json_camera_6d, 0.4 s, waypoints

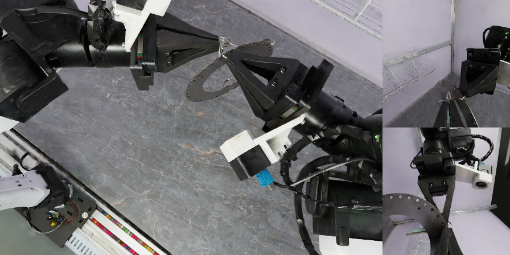R 56 -78 344, -82 -57 4, 16 -30 -94, 2. L 20 -105 355, 100 -1 2, 1 97 -26, 2. Camera 769, 0 -27 -96
{"right": {"position": [0.056, -0.078, 0.344], "rotation": [-0.549, 0.764, -0.338, 0.161, -0.300, -0.940], "gripper": 0.002}, "left": {"position": [0.020, -0.105, 0.355], "rotation": [0.016, -0.262, -0.965, 0.013, 0.965, -0.262], "gripper": 0.002}}

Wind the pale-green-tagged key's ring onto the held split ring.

{"right": {"position": [0.055, -0.077, 0.348], "rotation": [-0.546, 0.759, -0.356, 0.167, -0.318, -0.933], "gripper": 0.000}, "left": {"position": [0.016, -0.105, 0.330], "rotation": [-0.257, -0.210, -0.944, 0.017, 0.975, -0.221], "gripper": 0.000}}
